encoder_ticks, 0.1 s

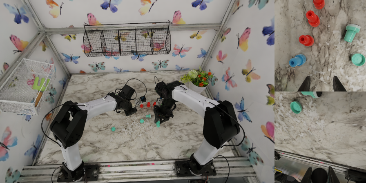R joints 26 99 75 -74 -21 27, 223 -128 117, -26 29 -92, -9 -96 -28, 25. L joints -38 110 74 -27 8 33, 336 8 69, 28 -38 -88, -94 -31 -16, 38. Camera -101 -6 808, 62 -1 -78, -4 -100 -1
2345,3170,2905,1206,1807,2358,25,1611,3295,2893,1739,2136,2420,38

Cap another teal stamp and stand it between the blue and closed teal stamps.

2345,3170,2905,1206,1808,2358,0,1578,3170,2751,1857,2050,2479,37
